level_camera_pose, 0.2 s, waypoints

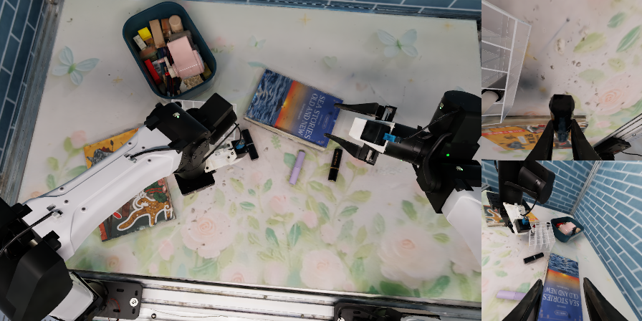R 174 561 204, -86 28 42, 30 -39 87, 49. L -100 681 124, -6 99 -9, 38 -6 -92, 20. Camera 750, 0 97 23, 100 0 0
R543640301414528542530461587049 L475670281494599491538494408020

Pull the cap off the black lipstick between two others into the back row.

R539642300410522538522448582050 L480661282518597485543478412013
